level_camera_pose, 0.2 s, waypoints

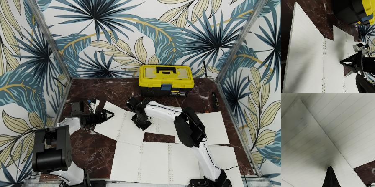R 7 879 441, -8 100 5, 67 9 -74, 0. L -180 803 463, 71 54 46, 65 -75 -13, 95. Camera 897, 1 78 62, 100 -1 0
R502720360492600505567509426000 L455701366571554546565425487095

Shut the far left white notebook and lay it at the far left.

R504727358497600501567503426000 L455700366570554546566426487095
